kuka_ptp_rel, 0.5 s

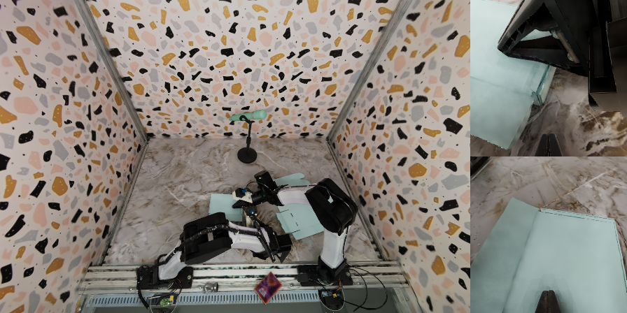R joints 35 112 55 6 -52 -44, 266 37 54, -11 87 -48, 99 14 2, 0. L joints -79 122 78 -54 -51 -99, 192 -14 34, 75 23 -62, 28 -96 -2, 0. Camera -129 63 868, 65 -3 -76, -2 -100 2

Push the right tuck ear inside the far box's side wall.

L: PTP_REL {A1 -3.04, A2 -0.83, A3 -1.52, A4 -2.58, A5 0.31, A6 -4.57}
